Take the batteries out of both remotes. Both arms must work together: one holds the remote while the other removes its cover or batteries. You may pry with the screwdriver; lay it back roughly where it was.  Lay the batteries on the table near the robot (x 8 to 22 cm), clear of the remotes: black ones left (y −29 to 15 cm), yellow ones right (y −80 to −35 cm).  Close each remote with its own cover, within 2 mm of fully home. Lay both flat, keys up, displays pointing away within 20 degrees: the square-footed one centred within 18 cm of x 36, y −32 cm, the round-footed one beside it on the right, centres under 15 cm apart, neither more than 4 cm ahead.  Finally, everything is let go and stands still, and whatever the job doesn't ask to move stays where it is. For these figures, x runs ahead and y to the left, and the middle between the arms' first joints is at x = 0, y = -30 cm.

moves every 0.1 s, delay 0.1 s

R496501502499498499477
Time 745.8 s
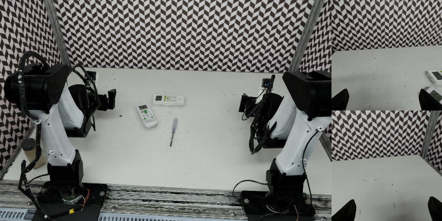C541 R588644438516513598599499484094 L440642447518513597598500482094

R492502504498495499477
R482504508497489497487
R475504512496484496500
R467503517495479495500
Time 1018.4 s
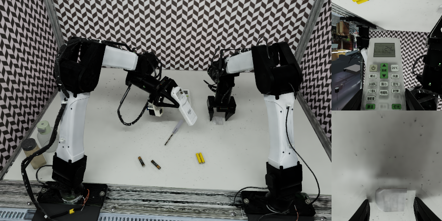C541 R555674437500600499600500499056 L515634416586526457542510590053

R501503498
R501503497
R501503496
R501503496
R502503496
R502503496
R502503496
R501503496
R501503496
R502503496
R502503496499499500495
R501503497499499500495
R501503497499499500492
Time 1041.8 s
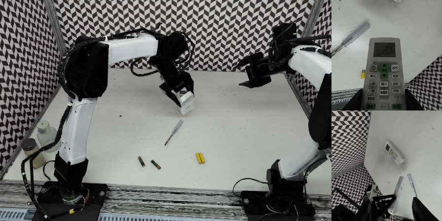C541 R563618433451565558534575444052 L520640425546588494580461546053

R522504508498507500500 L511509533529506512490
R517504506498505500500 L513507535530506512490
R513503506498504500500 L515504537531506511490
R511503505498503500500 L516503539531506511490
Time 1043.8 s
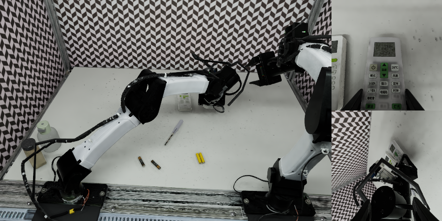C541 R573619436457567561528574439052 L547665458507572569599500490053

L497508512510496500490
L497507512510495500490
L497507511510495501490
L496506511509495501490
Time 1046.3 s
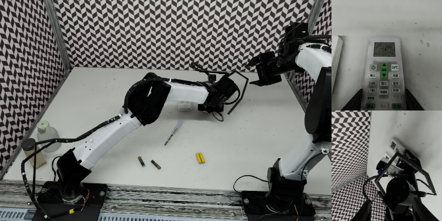C541 R573619436457567561527574438052 L547672462504564577600501494053

L499502498
L499502498
L500502498
L500502498498501501530
L499502498498501501530
L500502499498501501527
L503498501
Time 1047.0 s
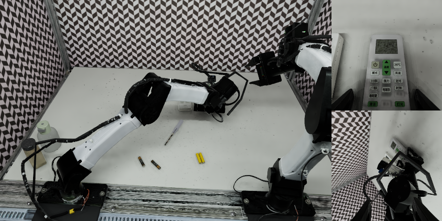C541 R573619436457567561527574438052 L546673461503565576600503494081

L503498500
L503498500
L503498500
L503498500
L503498500
L503498500
L502498501
L502498501
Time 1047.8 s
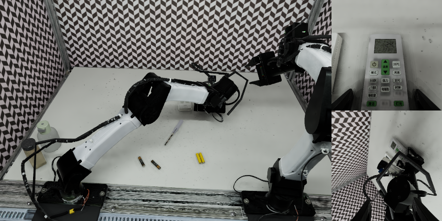C541 R573619436457567561527574438052 L546673461504566575600502493081

L501498501
L500498501
L500498502
L500498502
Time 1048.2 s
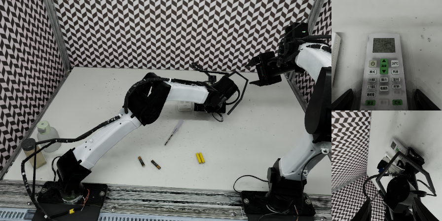C541 R573619436457567561527574438052 L547673461505566575600502492082

L500498502
L500498502
L500498502
L500498502
L500497502
L500495502
L500491501
L500487501
L500482500
L500477499
L500469495
L499462492502498498500
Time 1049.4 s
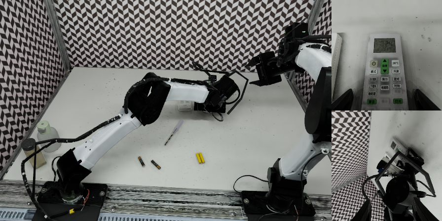C541 R573619436457567561527574438052 L546673460504567574600504492082

L500452491503498497500
L501442490503499497500
L502439493503499496500
L503436497505498494500
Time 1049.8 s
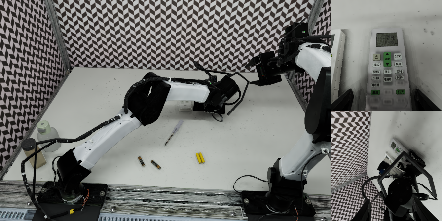C541 R573619436457567561527574438052 L545672458501569572599508491082

L503440500505498493500
L502447501505498493500
L502453501505498493500
L502455501505498493500
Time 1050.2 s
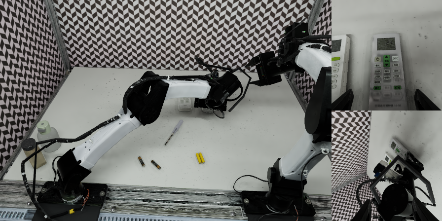C541 R573619436457567561527574438052 L546668457501569572599508491082

L502455501505498493500
L503455501505498492500
L503457501506498492500
L503465501505498494500
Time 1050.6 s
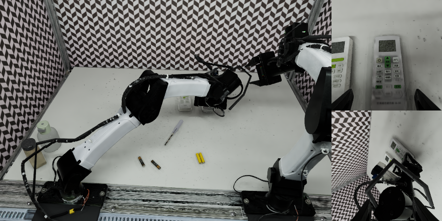C541 R573619436457567561527574438052 L546664457502568573599506492082

L502480501503499496500
hold
L500508500
L500509500
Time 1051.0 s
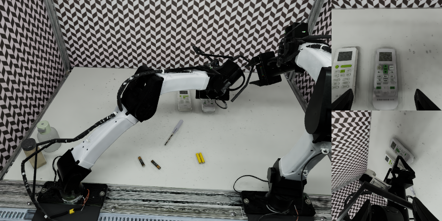C541 R573619436457567561527574438052 L547654458505565576600501493082

L500509500
L500509500
L500509500
L499509500
L499509500
L499508500
L499506500
